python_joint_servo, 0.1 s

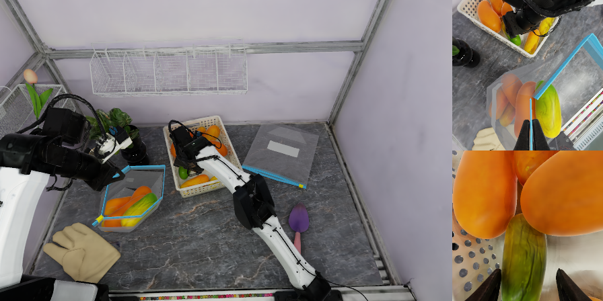R joints 40 151 144 -55 6 51, 485 77 59, 44 22 -87, -16 -94 -32, 62. L joints -9 81 106 -90 16 27, 260 214 317, 34 -35 -87, -66 -75 5, 1. Camera -121 -60 875, 63 -1 -77, -3 -100 -1
right.servo_j([0.700, 2.639, 2.521, -0.960, 0.111, 0.894])
right.gripper.move(0.062)
left.servo_j([-0.159, 1.406, 1.851, -1.578, 0.283, 0.478])
left.gripper.move(0.001)

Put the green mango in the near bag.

right.servo_j([0.686, 2.593, 2.381, -0.873, 0.100, 0.881])
left.gripper.move(0.000)
